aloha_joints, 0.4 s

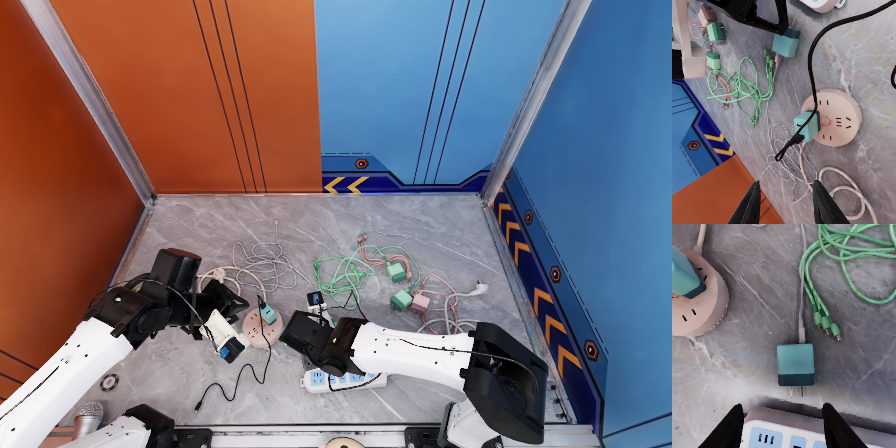R joints 65 88 55 -36 19 46, 191 -25 88, 45 17 -88, 27 -96 -4, 57. L joints -24 59 54 -50 19 114, 221 144 194, 36 -51 -78, -46 63 -63, 37. Camera -124 -61 875, 65 0 -76, 0 -100 0
[-0.417, 1.034, 0.940, -0.876, 0.329, 1.995, 0.40, 1.142, 1.544, 0.958, -0.627, 0.338, 0.809, 0.60]

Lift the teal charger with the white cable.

[-0.355, 0.923, 0.857, -0.759, 0.479, 2.077, 0.40, 1.155, 1.560, 0.921, -0.614, 0.383, 0.823, 0.61]
